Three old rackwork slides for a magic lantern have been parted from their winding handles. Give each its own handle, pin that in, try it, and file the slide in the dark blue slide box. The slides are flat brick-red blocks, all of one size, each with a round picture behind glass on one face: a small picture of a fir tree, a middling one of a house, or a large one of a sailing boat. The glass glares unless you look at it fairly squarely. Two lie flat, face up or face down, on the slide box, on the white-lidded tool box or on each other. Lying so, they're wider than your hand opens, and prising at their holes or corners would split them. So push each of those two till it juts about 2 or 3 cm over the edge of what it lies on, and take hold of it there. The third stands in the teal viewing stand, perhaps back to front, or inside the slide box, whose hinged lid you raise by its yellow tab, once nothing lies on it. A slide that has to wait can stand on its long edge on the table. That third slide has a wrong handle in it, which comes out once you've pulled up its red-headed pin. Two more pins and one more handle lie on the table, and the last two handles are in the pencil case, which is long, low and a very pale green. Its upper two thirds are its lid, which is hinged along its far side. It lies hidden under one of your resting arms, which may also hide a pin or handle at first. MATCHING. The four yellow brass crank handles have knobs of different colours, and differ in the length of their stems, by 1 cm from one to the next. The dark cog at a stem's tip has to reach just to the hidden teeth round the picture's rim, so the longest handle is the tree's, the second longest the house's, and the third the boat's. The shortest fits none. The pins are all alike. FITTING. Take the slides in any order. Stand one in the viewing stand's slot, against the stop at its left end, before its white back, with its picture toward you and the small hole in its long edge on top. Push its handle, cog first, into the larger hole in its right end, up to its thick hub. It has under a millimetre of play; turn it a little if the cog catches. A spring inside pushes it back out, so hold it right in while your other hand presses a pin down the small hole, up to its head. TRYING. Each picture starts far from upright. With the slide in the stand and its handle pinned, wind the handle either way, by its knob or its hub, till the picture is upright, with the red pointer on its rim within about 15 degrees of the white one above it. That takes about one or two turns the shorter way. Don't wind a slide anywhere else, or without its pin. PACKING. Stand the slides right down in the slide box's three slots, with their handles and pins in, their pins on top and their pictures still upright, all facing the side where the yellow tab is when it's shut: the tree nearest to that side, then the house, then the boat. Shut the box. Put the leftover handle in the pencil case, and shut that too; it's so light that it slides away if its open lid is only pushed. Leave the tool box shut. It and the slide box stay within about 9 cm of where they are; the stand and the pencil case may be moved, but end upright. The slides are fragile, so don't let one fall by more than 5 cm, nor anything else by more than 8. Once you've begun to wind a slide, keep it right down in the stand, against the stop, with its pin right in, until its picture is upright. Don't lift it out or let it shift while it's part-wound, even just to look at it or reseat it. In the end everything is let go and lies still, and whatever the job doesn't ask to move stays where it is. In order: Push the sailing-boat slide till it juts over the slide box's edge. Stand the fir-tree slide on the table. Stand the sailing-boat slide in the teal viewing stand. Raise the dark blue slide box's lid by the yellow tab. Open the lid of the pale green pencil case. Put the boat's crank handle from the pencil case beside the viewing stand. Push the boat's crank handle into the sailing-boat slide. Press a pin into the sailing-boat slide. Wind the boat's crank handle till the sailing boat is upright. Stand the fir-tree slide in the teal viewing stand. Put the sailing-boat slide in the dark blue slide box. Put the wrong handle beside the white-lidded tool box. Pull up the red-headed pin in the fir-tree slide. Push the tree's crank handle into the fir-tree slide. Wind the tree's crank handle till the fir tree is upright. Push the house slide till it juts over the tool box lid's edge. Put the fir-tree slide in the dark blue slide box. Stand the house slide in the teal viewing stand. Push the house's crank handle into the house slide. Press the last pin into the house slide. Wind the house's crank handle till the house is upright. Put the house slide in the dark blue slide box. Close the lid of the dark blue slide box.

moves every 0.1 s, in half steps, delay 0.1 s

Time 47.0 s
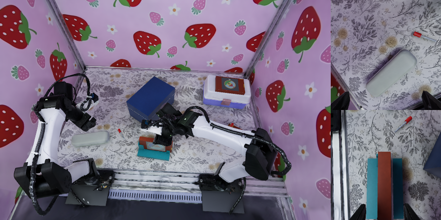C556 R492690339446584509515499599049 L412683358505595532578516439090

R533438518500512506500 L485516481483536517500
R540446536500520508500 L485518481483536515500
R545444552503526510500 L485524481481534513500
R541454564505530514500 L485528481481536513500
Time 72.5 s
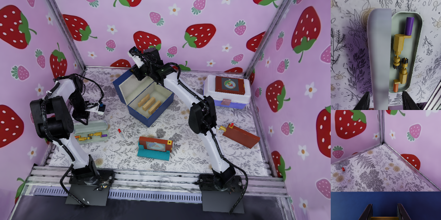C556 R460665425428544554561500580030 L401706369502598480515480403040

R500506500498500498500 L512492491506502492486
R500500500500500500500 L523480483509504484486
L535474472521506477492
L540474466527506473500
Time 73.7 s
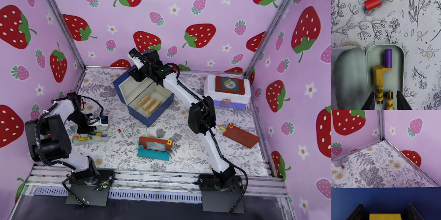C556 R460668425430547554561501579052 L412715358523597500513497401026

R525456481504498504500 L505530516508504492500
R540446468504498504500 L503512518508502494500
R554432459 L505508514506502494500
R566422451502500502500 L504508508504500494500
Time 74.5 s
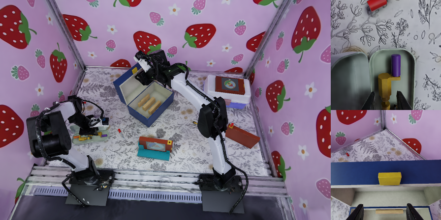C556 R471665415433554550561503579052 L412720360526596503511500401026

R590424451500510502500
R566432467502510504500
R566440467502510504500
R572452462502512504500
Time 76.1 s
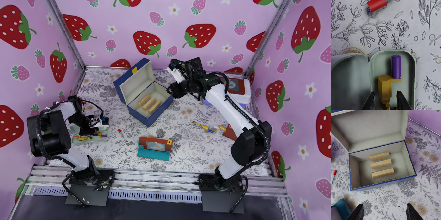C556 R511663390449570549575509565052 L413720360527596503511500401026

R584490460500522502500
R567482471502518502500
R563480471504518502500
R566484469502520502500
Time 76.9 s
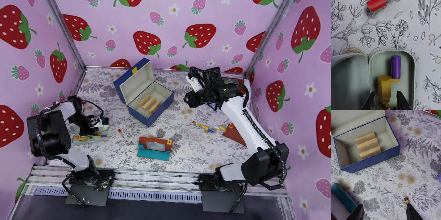C556 R531666379459576551585511552052 L413720360527596503511500401026

R580500460500528502500
R562494469502522502500
R560492467504522502500
R566496467504526502500
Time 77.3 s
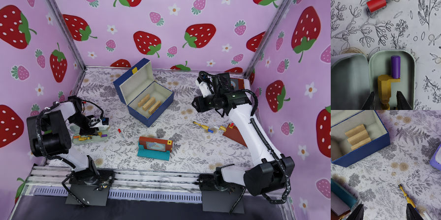C556 R541668373465578552589512543052 L413720360527596503511500401026

R580504458500532500500
R560496469504524500500
R559496469504526502500
R566502467502530502500
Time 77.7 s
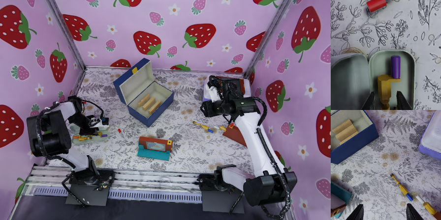C556 R551670367472580554594512532052 L413720360527596503511500401026

R578506458502534500500
R574502458504534500500
R564500463504532500500
R553500469504528500500
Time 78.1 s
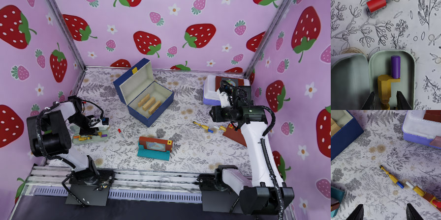C556 R562672361480581556598513516052 L413720360527596503511500401026

R545500476504524500500
R531498484504518500500
R527496489506516500500
R524496491506514500500
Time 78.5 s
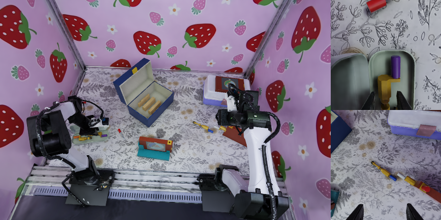C556 R568673357486582556599513506052 L413720360527596503511500401026

R525496489508516500500
R523494489508514500500
R524494491508514500500
R524492493508514500500
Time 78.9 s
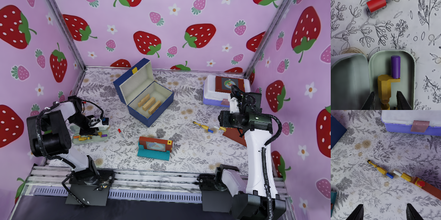C556 R571673355489582556599513501052 L413720360527596503511500401026

R522494493508512500500
R514494495508510500500
R508492498508506500500
R504492500508504500500
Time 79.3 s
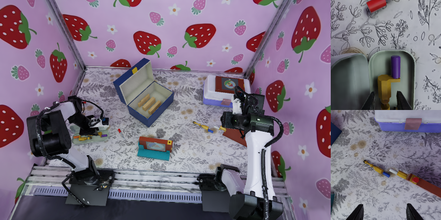C556 R573674354491582556599513497052 L413720360527596503511500401026

R506490500508504500500
R506490502508504500500
R506490502508504500500
R504492502508504500500
R502494504508502500500
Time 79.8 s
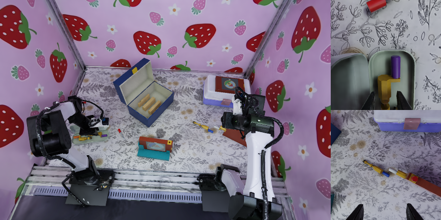C556 R573674354492582557599513496052 L413720360527596503511500401026

R502494506
R502494508
R500496508
R498498504
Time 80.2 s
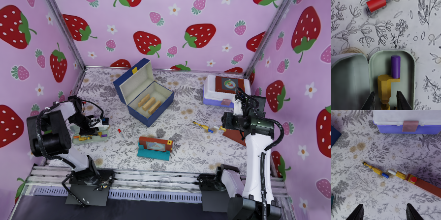C556 R574673354493581559599512495052 L413720360527596503511500401026

R498498502
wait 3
L500508502
L498516504502498500500
L498516504
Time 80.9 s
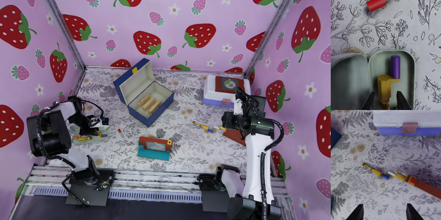C556 R574673354493580560599513495052 L412721360527596502511499401026

L498518504
L500522502
L502524500
L502524498
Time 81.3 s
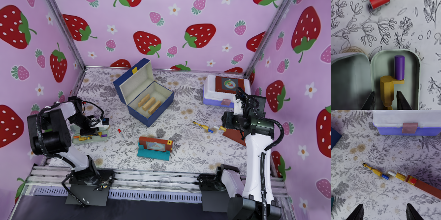C556 R574673354493580560599513495052 L412722361527596503511500401026

L502524498
L502522498500498498500
L502518498
L502512498
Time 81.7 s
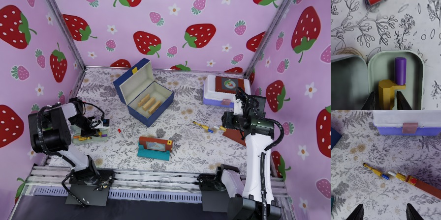C556 R574673354493580560599513495052 L412725360527596503511499401026

L504508498
L504508498
L504508498
L504506498
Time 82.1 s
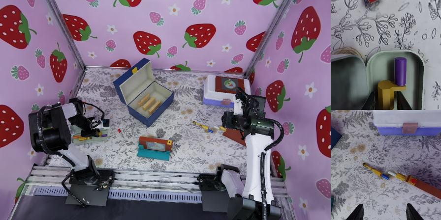C556 R574673354493580560599513495052 L412726360527596503512499401026

L504504500
hold
L502500500500498500474
L502500500500498500474
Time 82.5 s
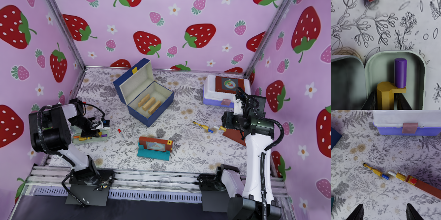C556 R574673354493580560599513495052 L412726360527596503512500401022

L502500500500500500483
L502500500500500500483
L502500500500500500483
L504480496498500498490
L506462492
L504442496
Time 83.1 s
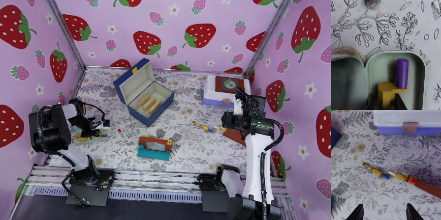C556 R574673354493580559599513495052 L412726360527596503513499401018

L500426506504502500490
L511408511504496502490
L524398505500492502490
L558392501496496502490
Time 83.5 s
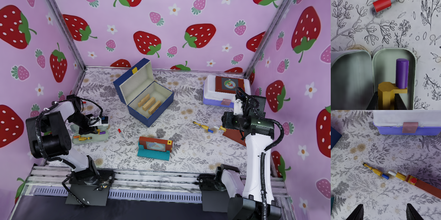C556 R574673354493580559599513495052 L412717361527596505514501401018

L584392498494502504490
L592412493492506504490
L582430490492506504490
L572444492492504506490
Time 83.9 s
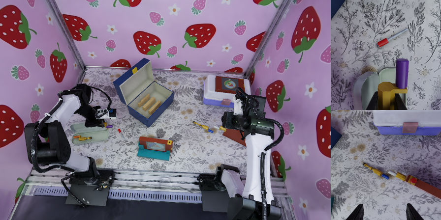C556 R574673354493580559599513495052 L427702362527596503508501400018

L542460496496500506490
L548464504498502506490
L554468505500504506490
L573464510502510506490
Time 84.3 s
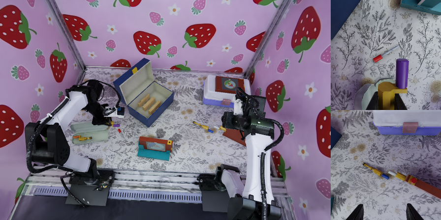C556 R574673354493580559599513495052 L437697361526597499504498400018

L555472511502506504490
L553478511502504504490
L559480513502504506490
L577478514504508506490
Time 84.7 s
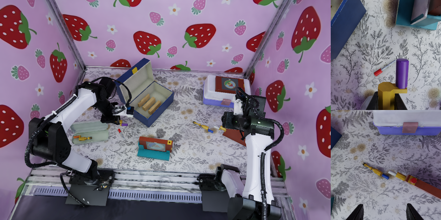C556 R574673354493580559599513495052 L447694361525597497498498400018

L559478515506506504490
L557484517506502502490
L563488519506502502490
L581488522506504502490
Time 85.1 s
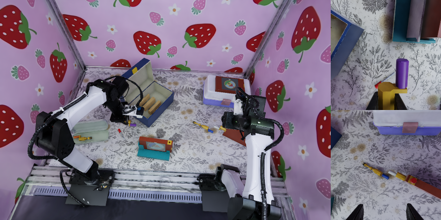C556 R574673354493580559599513495052 L458693361523597494493496400018

L565488521508504502490
L563490525510500499490
L569494525510498499490
L586496528510500499490
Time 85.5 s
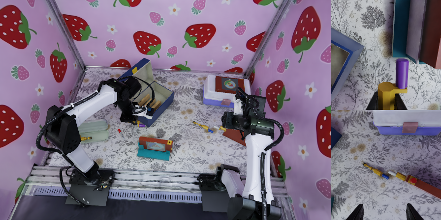C556 R574673354493580559599513495052 L469694361522597493489495401018

L571494524510500499490
L569498527510498497490
L571502526510496497490
L588506530512498497490
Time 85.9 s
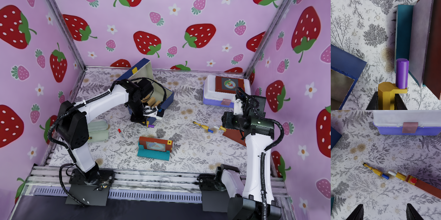C556 R574673354493580559599513495052 L480696362521597492488494401018

L571504524512498497490
L571506524512496495490
L573510526512494495490
L588516530512496493490
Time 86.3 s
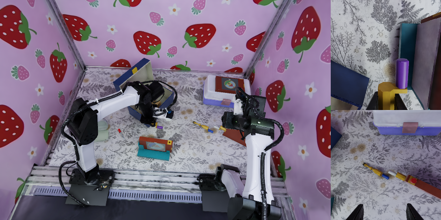C556 R574673354493580559599513495053 L490700362521597492488495401018

L571510526512498495490
L571514524510496494490
L573518526512494493490
L586526530512494493490
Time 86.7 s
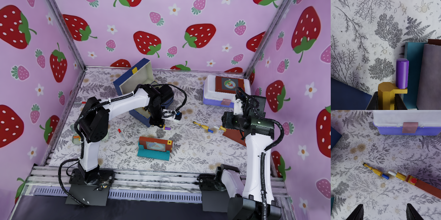C556 R574673354493580559599513495053 L500705363521597492488495401018

L569520525512494493490
L567524523510494494490
L561524525512494493490
L565528527512494493490
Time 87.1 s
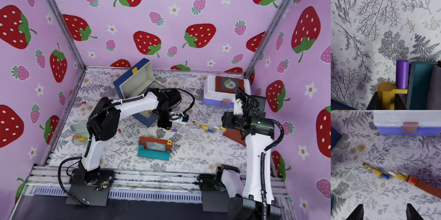C556 R574673354493580559599513495053 L509712363521597492491494401018

L559528525512494493490
L549520522512496493490
L541512524512496491490
L535508524512496491490
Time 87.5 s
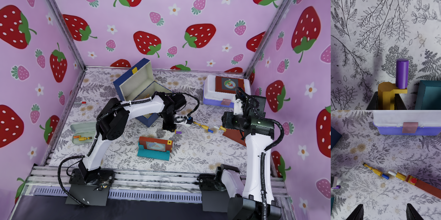C556 R574673354493580559599513495053 L514719364521598493493494400018

L531506524512496491490
L529506521512498493490
L525508519510498495490
L523512515510498495490
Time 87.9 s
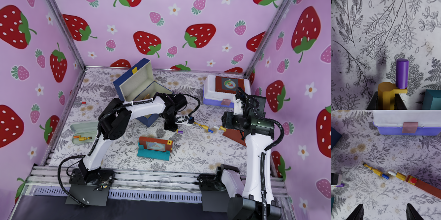C556 R574673354493580559599513495053 L517721365523597495495496400018

L523514515510498497490
L521508515510500495490
L517506513508500498490
L513502513508500498490
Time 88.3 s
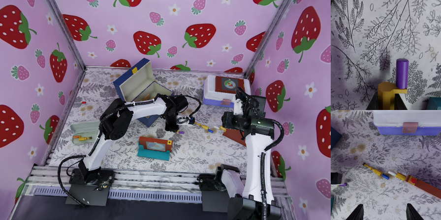C556 R574673354493580559599513495053 L518723365524597495496496400018

L513500511508500498490
L513500511508500498490
L511500511508500498490
L508500510506502500490
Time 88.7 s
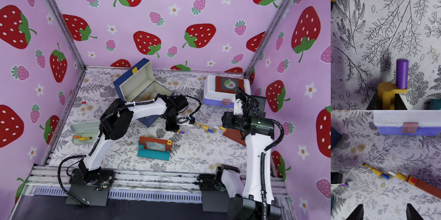C556 R574673354493580559599513495053 L519723366524597496496497400018

L506500508
L504498506
L506494506
L508488506
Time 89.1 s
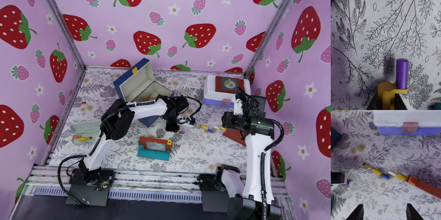C556 R574673354493580559599513495053 L519724366523597497496498400018

L506490504
L502494500
hold
hold
